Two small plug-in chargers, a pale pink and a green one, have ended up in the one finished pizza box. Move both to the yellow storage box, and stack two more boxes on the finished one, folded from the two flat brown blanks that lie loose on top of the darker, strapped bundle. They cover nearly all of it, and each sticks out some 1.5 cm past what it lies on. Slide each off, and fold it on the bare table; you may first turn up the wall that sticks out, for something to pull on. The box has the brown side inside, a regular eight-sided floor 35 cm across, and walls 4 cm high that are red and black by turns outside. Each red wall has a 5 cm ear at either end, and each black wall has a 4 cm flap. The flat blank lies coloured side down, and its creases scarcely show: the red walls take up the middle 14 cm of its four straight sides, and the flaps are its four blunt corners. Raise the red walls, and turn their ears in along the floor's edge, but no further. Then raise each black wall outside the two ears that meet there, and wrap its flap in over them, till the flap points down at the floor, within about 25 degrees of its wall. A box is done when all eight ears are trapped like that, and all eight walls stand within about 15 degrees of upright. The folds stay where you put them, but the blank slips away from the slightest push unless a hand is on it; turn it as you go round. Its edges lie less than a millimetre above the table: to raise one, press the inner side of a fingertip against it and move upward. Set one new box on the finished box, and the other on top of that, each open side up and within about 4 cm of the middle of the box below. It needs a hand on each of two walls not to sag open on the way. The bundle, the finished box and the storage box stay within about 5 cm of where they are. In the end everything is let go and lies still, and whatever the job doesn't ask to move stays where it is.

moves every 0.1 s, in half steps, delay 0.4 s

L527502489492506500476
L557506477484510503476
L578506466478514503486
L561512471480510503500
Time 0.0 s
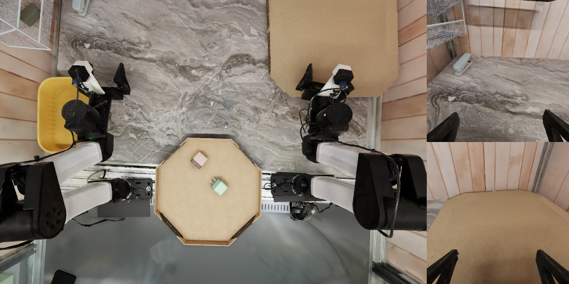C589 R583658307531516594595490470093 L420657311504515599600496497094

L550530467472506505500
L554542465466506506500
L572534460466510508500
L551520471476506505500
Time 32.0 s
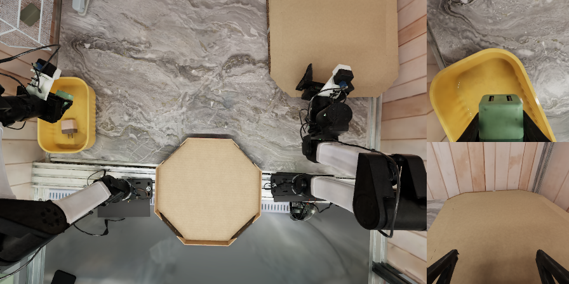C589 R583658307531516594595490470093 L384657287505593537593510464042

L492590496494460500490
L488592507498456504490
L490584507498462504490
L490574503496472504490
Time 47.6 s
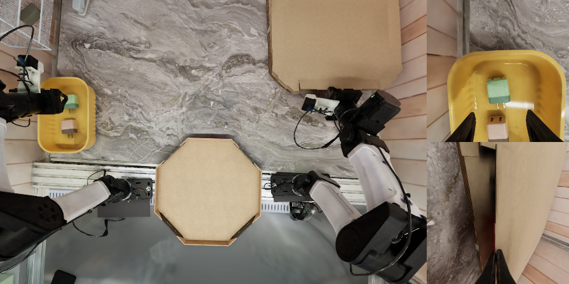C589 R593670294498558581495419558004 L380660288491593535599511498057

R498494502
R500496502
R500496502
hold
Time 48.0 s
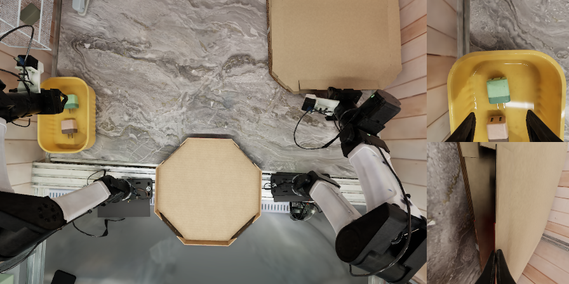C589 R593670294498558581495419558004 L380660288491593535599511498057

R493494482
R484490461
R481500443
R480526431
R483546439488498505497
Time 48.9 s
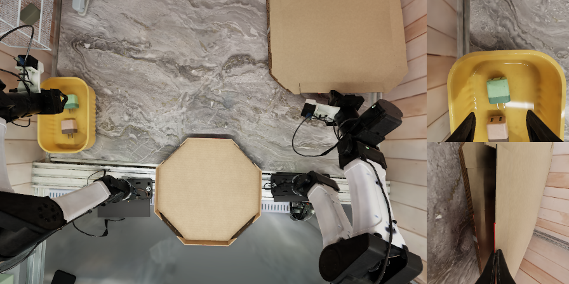C589 R591665288500554584493416554003 L380660288491593535599511498057

R497524490498498502523
R497520490498498502523
R497520490498498502517
R495522490
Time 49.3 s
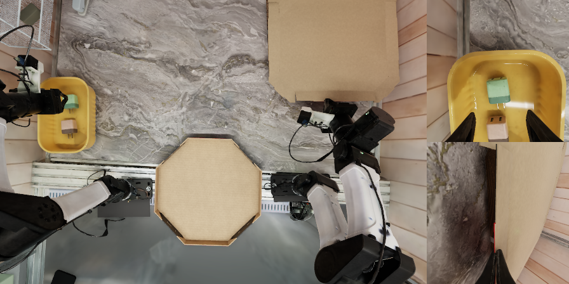C589 R590670285500557582494418557003 L380660288491593535599511498057

R495524488
R495522488496498504500
R496518498
R499512510
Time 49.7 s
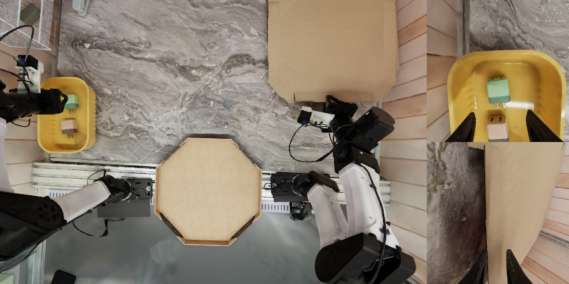C589 R590670285500556583494417555025 L380660288491593535599511498057

R499510516
R499506516
R499500518
R497498520
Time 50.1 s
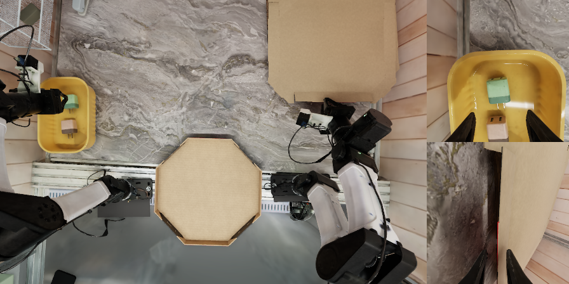C589 R590673284498557582495418557025 L380660288491593535599511498057

R497498520
R501496518
R503494514
R505492512
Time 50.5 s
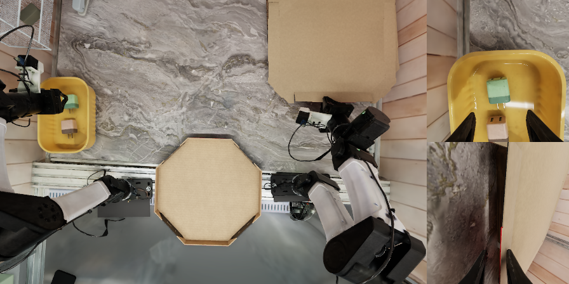C589 R590675286497558582495418557025 L380660288491593535599511498057

R505492510
R504492508
R504492508
R504492508
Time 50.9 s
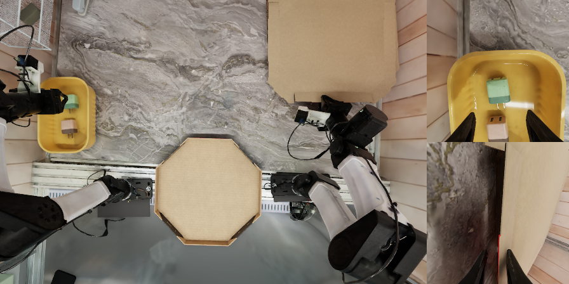C589 R590675287497557582494418557025 L380660288491593535599511498057

R504492508
R504496504
hold
hold
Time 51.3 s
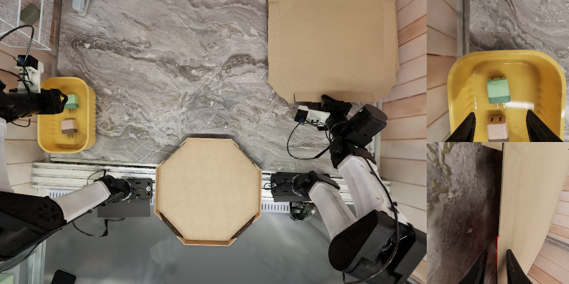C589 R590675287498557582495418557025 L380660288491593535599511498057

hold
R498496504498500500489
R498492508498500500489
R498486508498500500486
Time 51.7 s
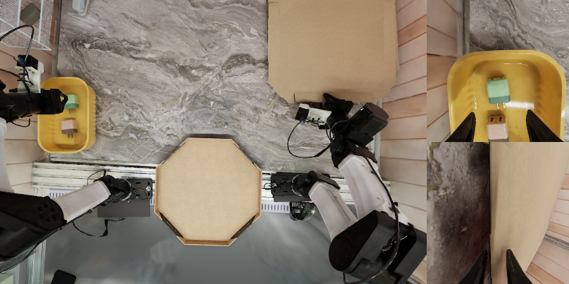C589 R590674288498557582495418557025 L380660288491593535599511498057

R498486502498500500492
R498488498498500500490
R498490494498500500495
R496496494480498501500
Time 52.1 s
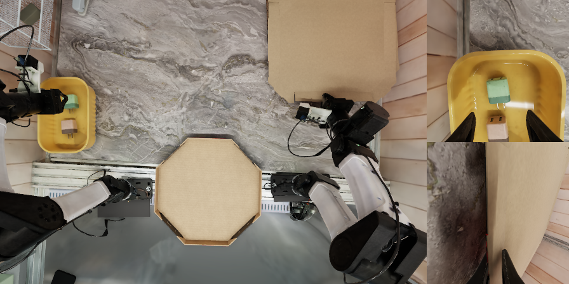C589 R590673289499557582495418557010 L380660288491593535599511498057

R496496498464498500500
R496494502452498498500
R496504494442500499499
R495518480434500499499
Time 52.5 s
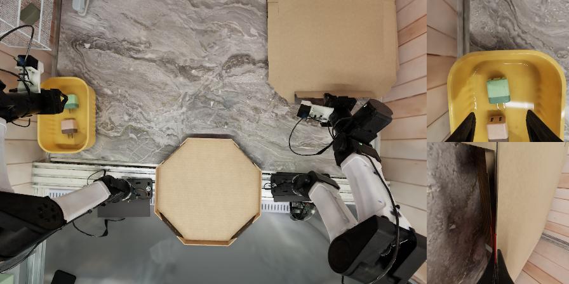C589 R590671290499558581495419558001 L380660288491593535599511498057

R497524472430502500499
R496522468430502500499
R496520466432502499499
R496516466432502499499
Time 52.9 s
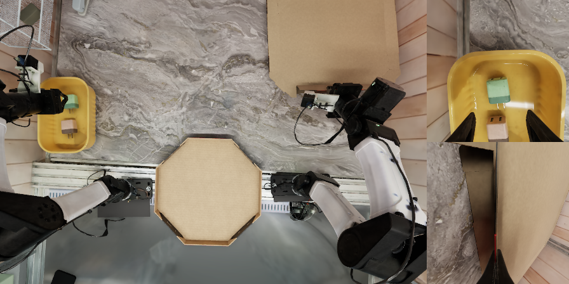C589 R591666295499574568494432573001 L380660288491593535599511498057

R496514466432502499499
R496514464430502500499
R494514462430502500499
R494512454444500501514
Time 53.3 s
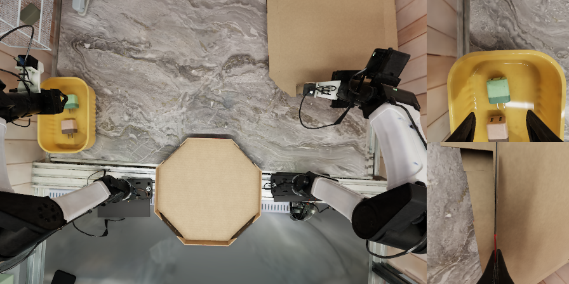C589 R591666298499590543493457590001 L380660288491593535599511498057

R493510450460500502506
R495506448474500501500
R494504456480500503500
R494504464484500503500
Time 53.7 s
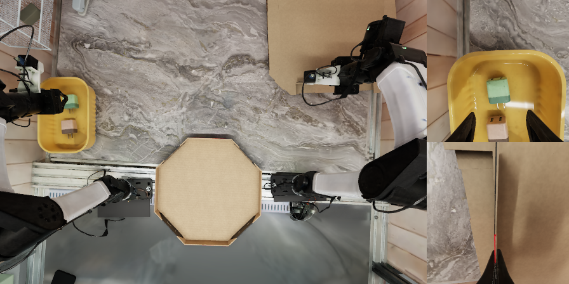C589 R591667302500598519494481598003 L380660288491593535599511498057

R494504466486498503500
R495502472488498503500
R497502476490498503500
R497502480492498502500
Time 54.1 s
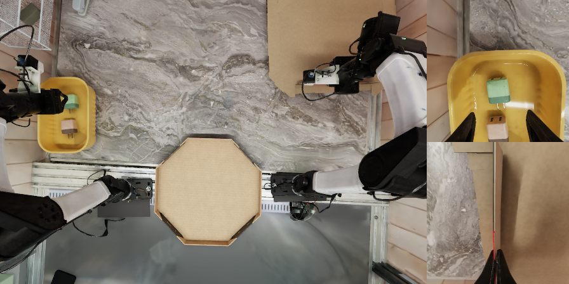C589 R591667300500599513494487599004 L380660288491593535599511498057

R497502486494500500500
R498502494
hold
hold
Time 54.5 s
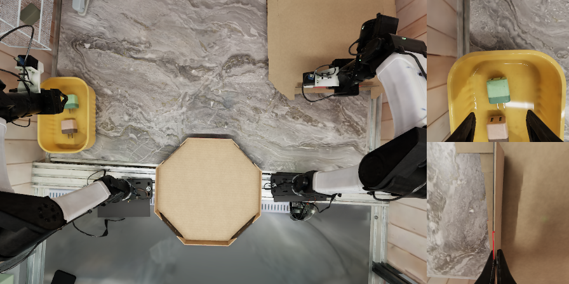C589 R590667297500600509494491599004 L380660288491593535599511498057

R500502504
R500502504
R500502504
R500502504
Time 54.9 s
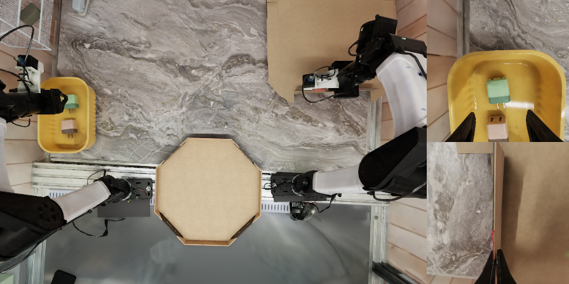C589 R590667296499600507494493600004 L380660288491593535599511498057

R500502504
R500502504
R500502504
R500502504
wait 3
R500498502502500500496
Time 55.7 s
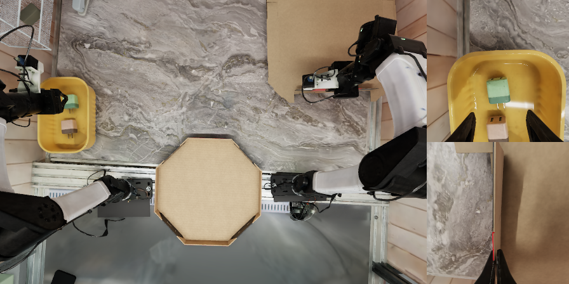C589 R590667296500600507494493600004 L380660288491593535599511498057

hold
hold
hold
hold
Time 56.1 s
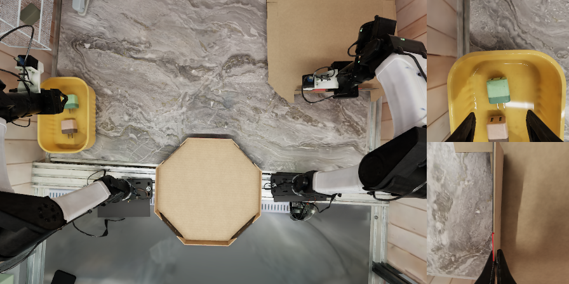C589 R590667296500600508494492600001 L380660288491593535599511498057

R484490493
R467482488
R441480481
R423480478
R417482474
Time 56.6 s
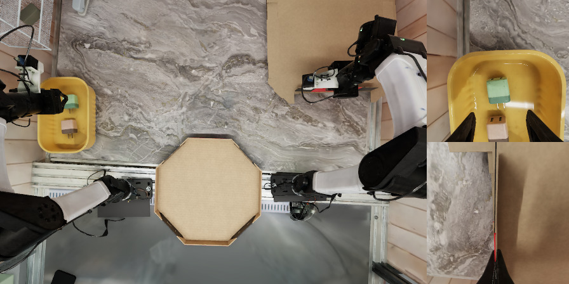C589 R590668296500600508494492600001 L380660288491593535599511498057

R415488474
R416494472498506502499
R419496474498508502499
R419498474500508502499
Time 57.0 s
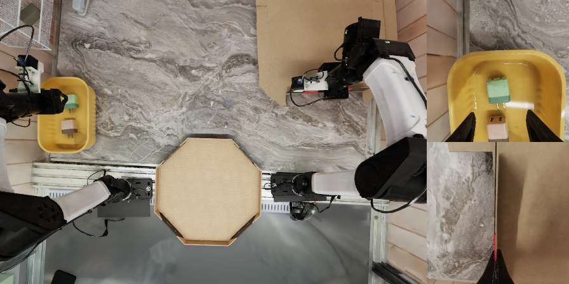C589 R579666294500600508491492599001 L380660288491593535599511498057

R417498476500508502499
R417498478502508502499
R415496482504508500499
R415496484504508500499
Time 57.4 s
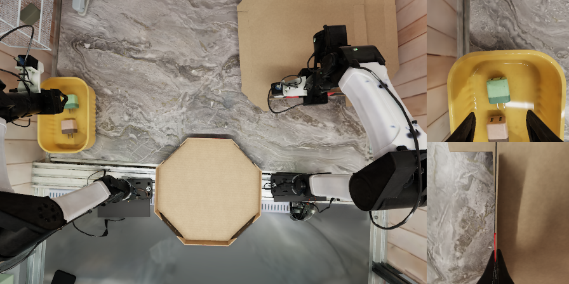C589 R565666290501600507490493599001 L380660288491593535599511498057

R415496484504510498499
R415496486504510496499
R415498490504510496499
R416500494504510494499
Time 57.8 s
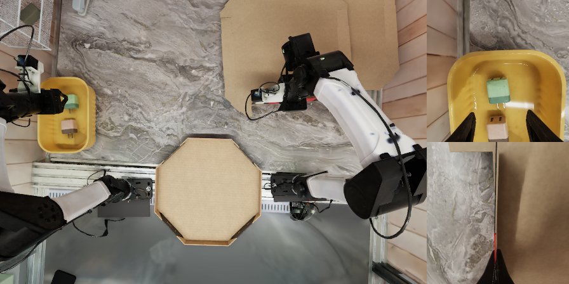C589 R551667286501600506489494599001 L380660288491593535599511498057

R416502494502510494499
R415504490502510494499
R415504490502510494499
R415506488502508492499
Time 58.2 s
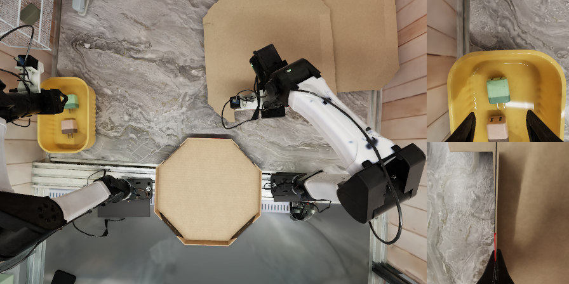C589 R536667282504600508489493599001 L380660288491593535599511498057

R415508488502508492499
R415510488502508492499
R415510486502508494499
R415508486500508496499
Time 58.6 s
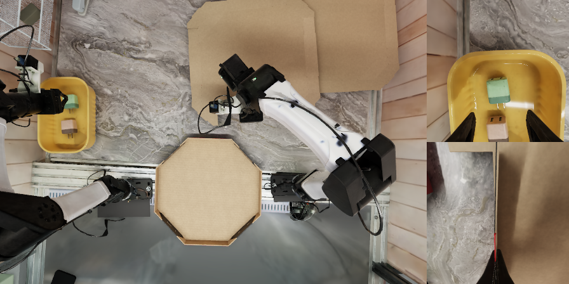C589 R522669279507599508489493599001 L380660288491593535599511498057

R415508486500508496499
R415504484500508498499
R415502480498506496499
R419500478498506496499
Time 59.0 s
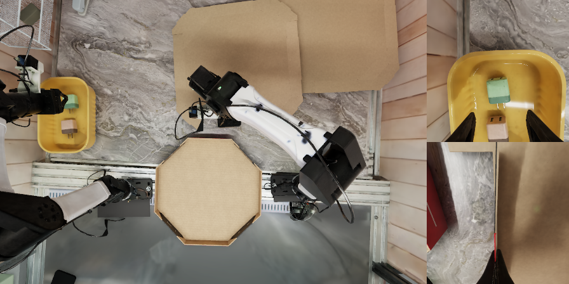C589 R508671276510599509489492599001 L380660288491593535599511498057

R423500478498506496499
R435502477496506496499
R447502481496504494499
R459504482496504494499
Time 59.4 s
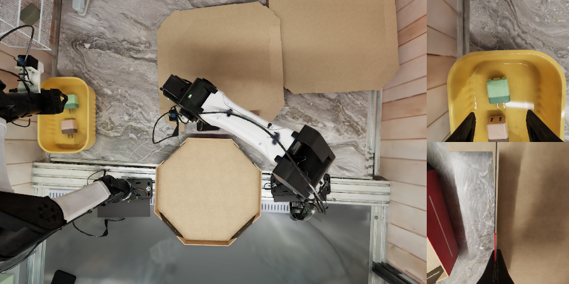C589 R493671274510599511490490599001 L380660288491593535599511498057

R467504484496504494499
R477512487490502501499
R484516491484502507499
R490518493484502509499
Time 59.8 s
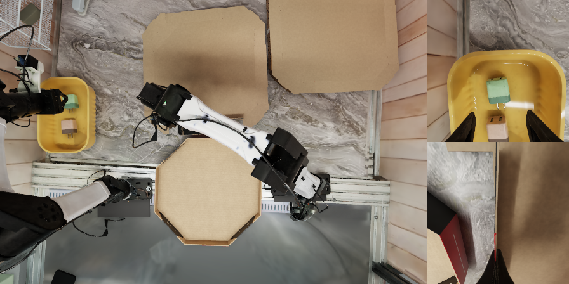C589 R482671271510599511491490599001 L380660288491593535599511498057

R492522496483500511499
R496528500483500511499
R500528504483500513499
R498522504487500511499
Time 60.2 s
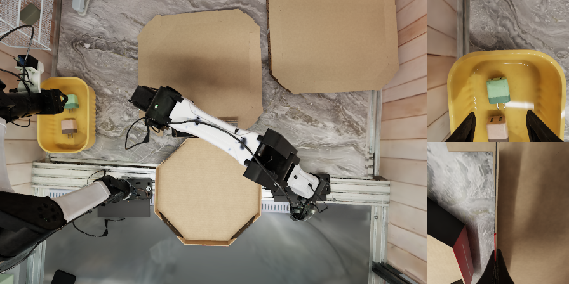C589 R478671269508599508492493599001 L380660288491593535599511498057

R498514504490500508499
R498508504494500506499
R498506504496500504537
R498506504498500502537
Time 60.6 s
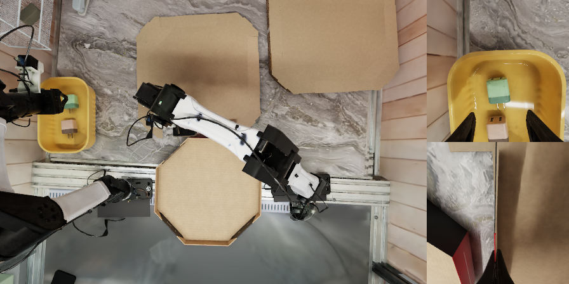C589 R478675269503600500493500600001 L380660288491593535599511498057

R496504504498498502525
R496502506
R496502506
R496502504
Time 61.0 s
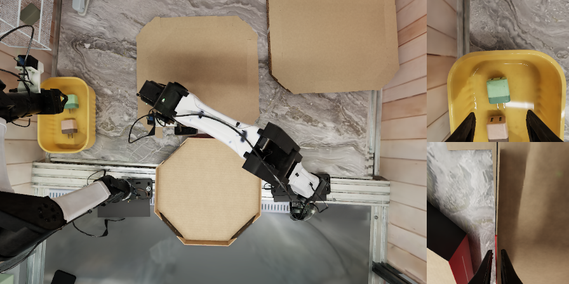C589 R479676269503600499493502600037 L380660288491593535599511498057

R496502504
R496502504
R496502504
R496502504
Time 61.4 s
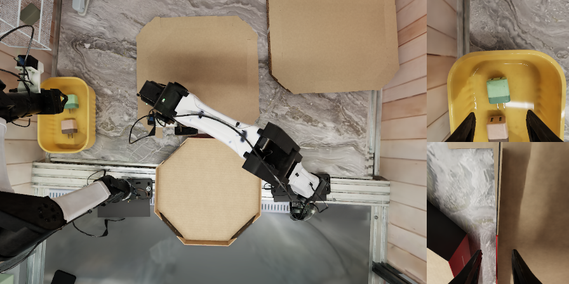C589 R479676269502600498492502600037 L380660288491593535599511498057

R496502502
hold
hold
hold
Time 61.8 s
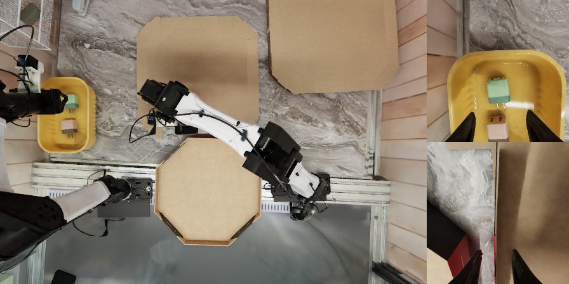C589 R479676270501600498492502600037 L380660288491593535599511498057

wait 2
R500474500502502500500 L529502511496500498522
R500448500 L557506521492500496522
R502440500504502500500 L563506523492498496513
R508428496 L567508525490496497500
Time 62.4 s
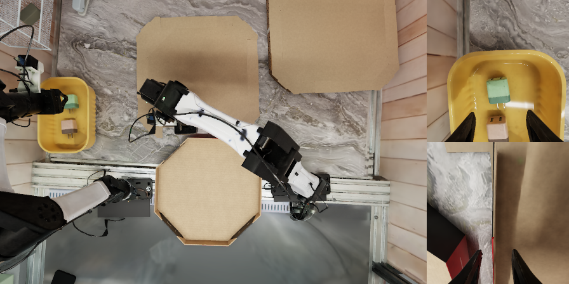C589 R478676270501600498492502600037 L380660288491593535599511498057

R516422491502500494500 L563506523488490499500
R515422489504500496500 L557504523490490501500
R537448512504502494522 L559500525490490501500
R564478533504502492522 L557500525490490501500
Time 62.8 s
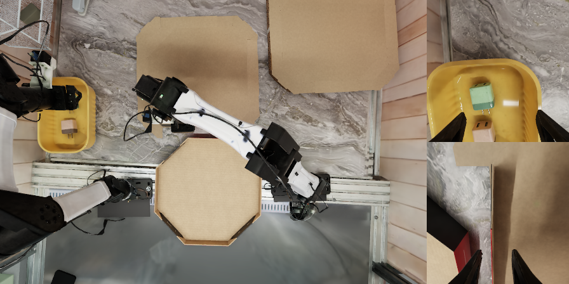C589 R476670271499600499492501600037 L389661291494594532600508495079

R570484544504502492513 L553500525490490501500
R577484560508500496500 L559502525490490499500
R571478564510498499500 L561502523490490499500
R563476555510494501500 L557502523490490501500
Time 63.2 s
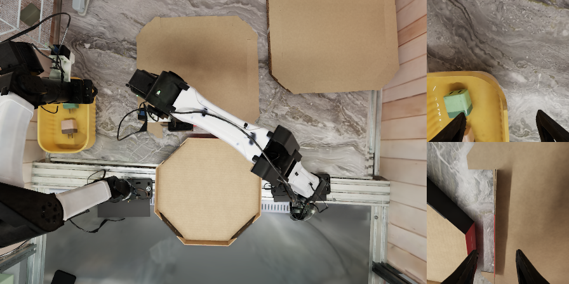C589 R477664272499600499492501600058 L401662295496596527600506495079

R559476559512494503500 L561502523490490501500
R561480563512494501500 L563504525488490501500
R559482557510494501500 L559502521490490501500
R561482561512494501500 L561504523488490501500
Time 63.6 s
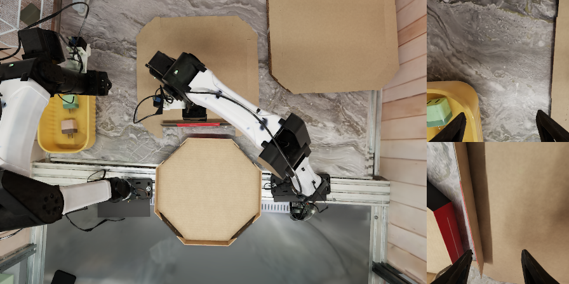C589 R489665283502600499495501600059 L412663300498597523600503495079

R563484559510494501500 L561504521488490501500
R559482555510494499500 L557504521488492501500
R561482557510494499500 L561506519488492501500
R561482561512494499500 L565506517486492499500
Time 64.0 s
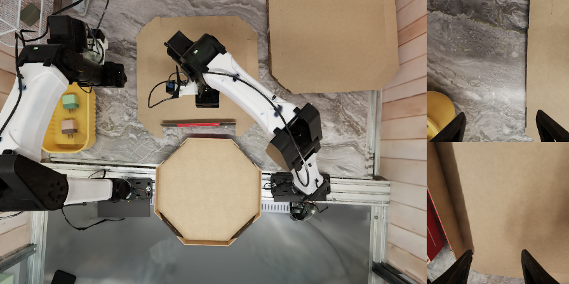C589 R497665293501600501495499600059 L423664305500598518600501496079

R555484557512494499500 L563504517488492499500
R536510540512494499500 L540528508486494499500
R517534521512494499500 L518550495484494499500
R506536506508494498500 L501546490486494499500
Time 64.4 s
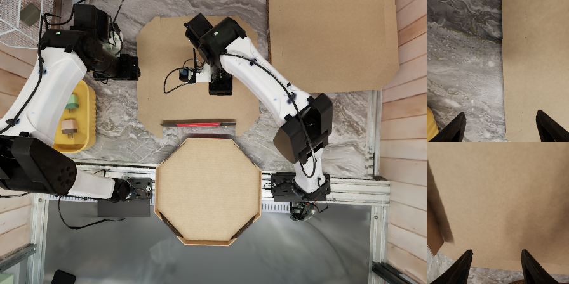C589 R506666301501600503495498600059 L434665310501599513600500497079

R502538500508496498500 L500548492488494499500
R496528506512496501500 L500546494490496497500
R500534502510498499500 L500550494490496497500
R500524502508498500500 L500546492490498497500
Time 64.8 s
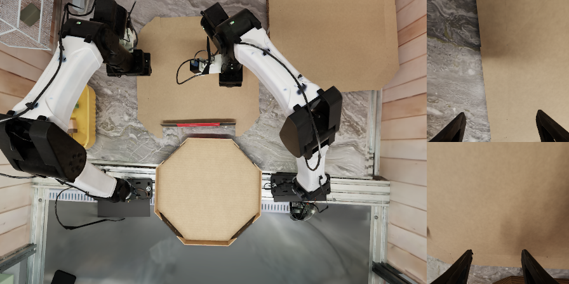C589 R512671306501600504494496600059 L439670311501600507600499498079

R498514504510498499500 L498540492492498498500
R498512504508498500500 L496532494
R502516498506498498500 L496530496
R502514496 L494532494
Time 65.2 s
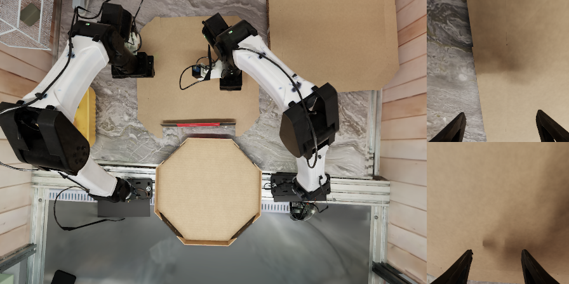C589 R512677306500600506494494600059 L440676311503600504600497499079

R504516496 L494532494
R504516494 L494532492
R504516494 L494528494
R504512494 L494522492
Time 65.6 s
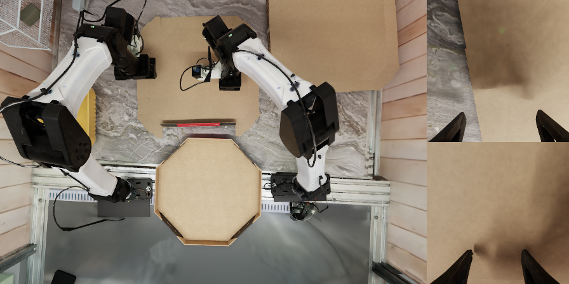C589 R511680307499600509494491599059 L440679311504600503600496499079

R506512494 L494518492
R506512494 L494514492
R506512492 L494514492
R504512492 L493512490494498500500
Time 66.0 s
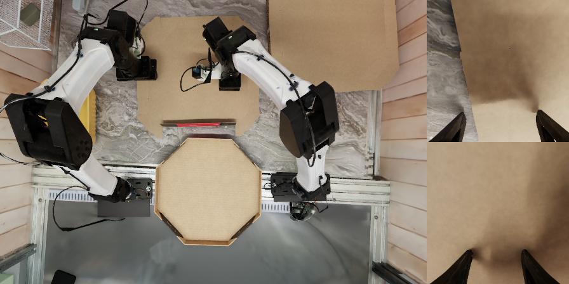C589 R511681307499600509494491599059 L440682311504600503600496499079

R504512492 L493512490494498500500
R506512494 L493512490494498500500
R504510494 L493512490
R504510494 L494512492
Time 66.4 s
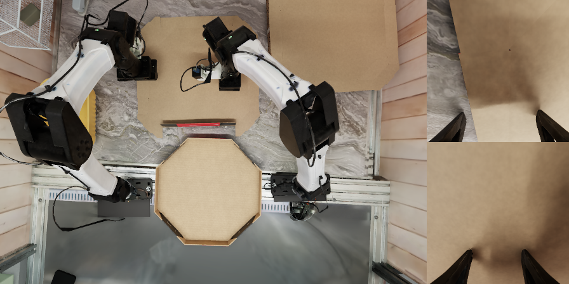C589 R511681307499600510494490599059 L440682311504600504600496499079

R504510494 L494512492
R504510494 L494512492
R504510494 L494512492
R504510494 L494512492
R500520496 L500512494494498504494
R494528498 L506512498494498506494
R494528498 L508512498494498506490
R496526498 L510512497496500504493
R496526496 L510510497496500502489
